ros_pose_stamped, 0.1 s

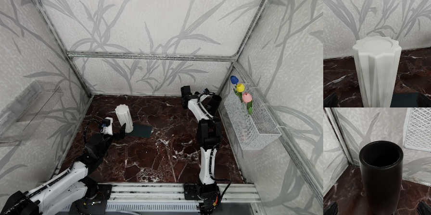R 515 -377 194, 34 -87 -34, -94 -34 -6, 93. L 316 192 209, 97 -22 -12, -22 -98 1, 93. Camera -86 -54 865, 63 -2 -78, 0 -100 3
right_pose: {position: {x: 0.5150, y: -0.3774, z: 0.1942}, orientation: {x: 0.662, y: -0.483, z: 0.484, w: 0.307}}
right_gripper: {position: 0.0932}
left_pose: {position: {x: 0.3164, y: 0.1916, z: 0.2093}, orientation: {x: 0.743, y: -0.080, z: 0.660, w: 0.076}}
left_gripper: {position: 0.0927}

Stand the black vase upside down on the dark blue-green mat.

right_pose: {position: {x: 0.5096, y: -0.3777, z: 0.1929}, orientation: {x: 0.662, y: -0.471, z: 0.476, w: 0.337}}
right_gripper: {position: 0.0928}
left_gripper: {position: 0.0932}
